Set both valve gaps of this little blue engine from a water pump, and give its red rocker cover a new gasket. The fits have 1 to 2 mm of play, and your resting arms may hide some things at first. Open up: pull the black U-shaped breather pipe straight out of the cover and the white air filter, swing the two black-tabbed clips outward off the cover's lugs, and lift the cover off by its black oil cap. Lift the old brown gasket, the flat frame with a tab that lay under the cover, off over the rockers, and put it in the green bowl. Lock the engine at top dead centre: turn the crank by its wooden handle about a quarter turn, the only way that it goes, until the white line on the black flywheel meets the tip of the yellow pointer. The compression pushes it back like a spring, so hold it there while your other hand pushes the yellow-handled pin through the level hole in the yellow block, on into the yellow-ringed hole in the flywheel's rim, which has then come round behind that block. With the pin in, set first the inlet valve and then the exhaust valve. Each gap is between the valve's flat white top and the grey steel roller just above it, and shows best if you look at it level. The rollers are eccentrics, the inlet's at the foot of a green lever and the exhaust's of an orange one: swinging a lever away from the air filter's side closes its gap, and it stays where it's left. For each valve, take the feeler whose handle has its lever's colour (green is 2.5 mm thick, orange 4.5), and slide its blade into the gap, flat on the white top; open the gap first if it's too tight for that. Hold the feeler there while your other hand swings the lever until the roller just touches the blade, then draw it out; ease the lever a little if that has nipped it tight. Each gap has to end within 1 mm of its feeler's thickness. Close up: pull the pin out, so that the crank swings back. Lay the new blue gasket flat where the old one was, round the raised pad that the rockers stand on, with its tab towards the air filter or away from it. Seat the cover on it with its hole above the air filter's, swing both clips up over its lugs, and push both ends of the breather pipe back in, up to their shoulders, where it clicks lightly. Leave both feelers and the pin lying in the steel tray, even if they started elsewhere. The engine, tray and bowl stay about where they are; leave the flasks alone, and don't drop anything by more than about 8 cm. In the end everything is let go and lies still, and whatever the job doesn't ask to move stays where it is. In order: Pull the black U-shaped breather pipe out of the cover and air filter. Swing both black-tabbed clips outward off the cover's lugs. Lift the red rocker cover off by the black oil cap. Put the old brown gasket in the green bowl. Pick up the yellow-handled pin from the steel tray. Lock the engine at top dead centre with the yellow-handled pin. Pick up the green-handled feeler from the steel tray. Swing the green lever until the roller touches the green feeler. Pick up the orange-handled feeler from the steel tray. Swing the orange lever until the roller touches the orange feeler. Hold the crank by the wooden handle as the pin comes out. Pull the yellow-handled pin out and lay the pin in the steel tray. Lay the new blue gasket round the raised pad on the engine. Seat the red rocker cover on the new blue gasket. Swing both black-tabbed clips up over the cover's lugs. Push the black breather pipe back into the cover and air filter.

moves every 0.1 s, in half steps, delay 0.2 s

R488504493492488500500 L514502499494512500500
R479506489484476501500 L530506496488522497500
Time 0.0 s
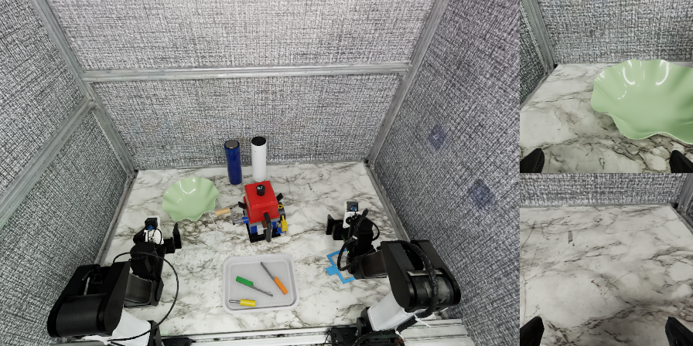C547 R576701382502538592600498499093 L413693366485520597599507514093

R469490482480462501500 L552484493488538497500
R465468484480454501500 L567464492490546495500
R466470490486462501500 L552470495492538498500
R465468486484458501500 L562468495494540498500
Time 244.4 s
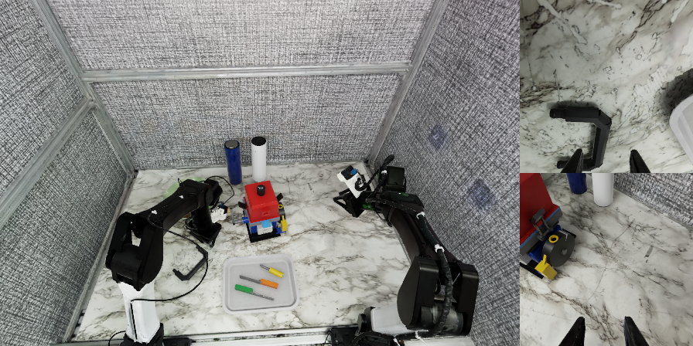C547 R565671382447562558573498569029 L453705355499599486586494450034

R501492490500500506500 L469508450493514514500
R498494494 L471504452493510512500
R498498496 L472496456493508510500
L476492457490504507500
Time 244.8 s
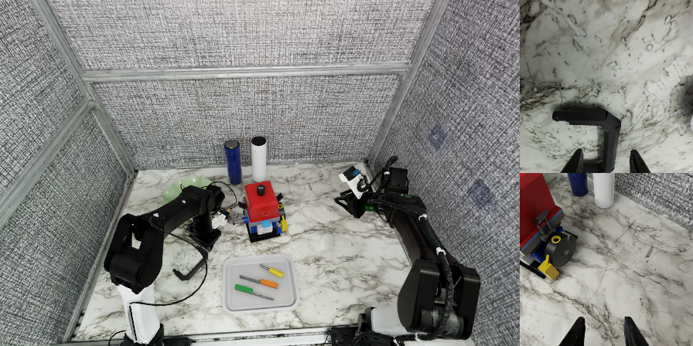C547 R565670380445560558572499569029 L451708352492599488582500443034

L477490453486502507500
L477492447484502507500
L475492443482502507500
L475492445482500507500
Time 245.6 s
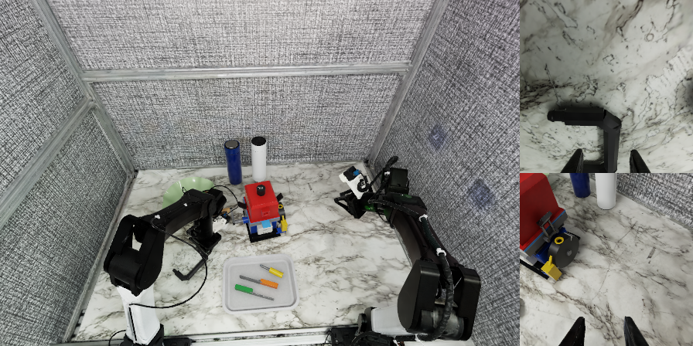C547 R565670380445560558572500569029 L451710351490599488581501441034

L477486453486498505500
L478486457486498505500
L484490467488498503500
L489496477492500504500
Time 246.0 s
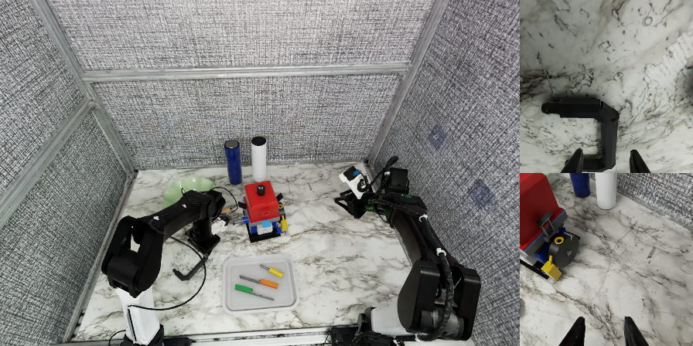C547 R565670380445560558572500569029 L449708347489598485580500441034

L493500486494500502500
L496500494
hold
hold
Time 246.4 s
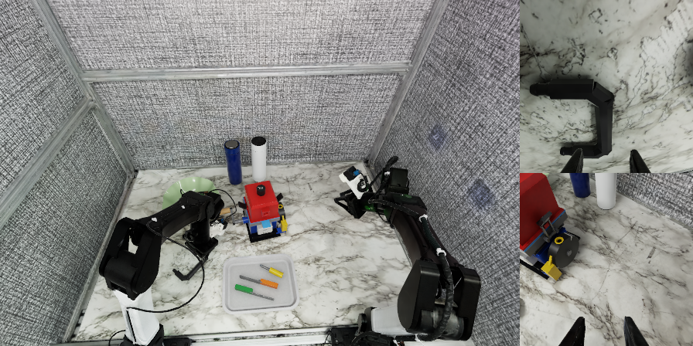C547 R565670380445560558572500569029 L448708344487597481580499440034

L500500504
L500500504
L500500504
L502500504
L502500504
L502500504
L502500504
L502500504
L502500504
L502500504
L502500504
L502500504
L500520502
L498536502
L496538500502498500500
L494546496
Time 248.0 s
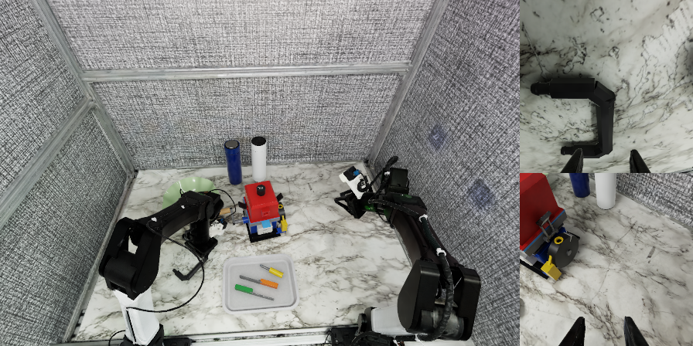C547 R565670380445560558572500569029 L448709345488598482580499441034

L496546496
L496544496
L494542494
L494542492
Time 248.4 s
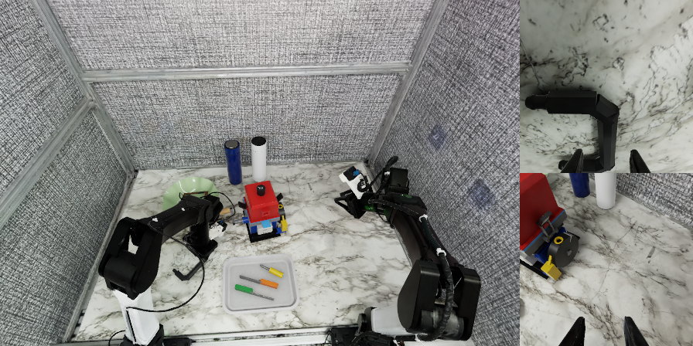C547 R565670380445560558572500569029 L448713345488598484581500441034

L495540490494498502500
L495536490494500502500
L495532490494500502500
L495530488494500502500
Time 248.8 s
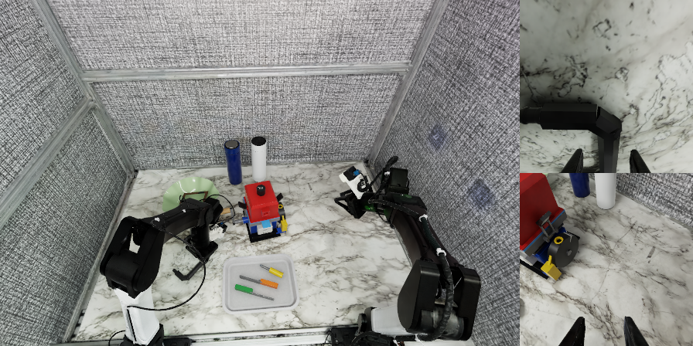C547 R565670380445560558572500569029 L447716345489598485581500441034

L495528488492500504500
L495526488492498504500
L495524488492498504500
L495522490492498504500
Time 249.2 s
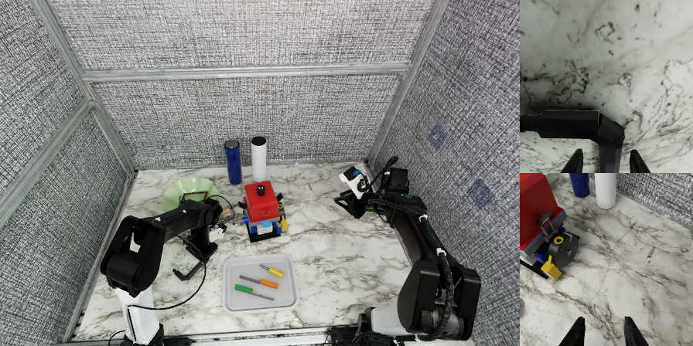C547 R565670380445560558572500569029 L447717345489598485581500441034

L497520488494498502466
L499518488494500502466
L499514488496500502485
L499514490496500502485
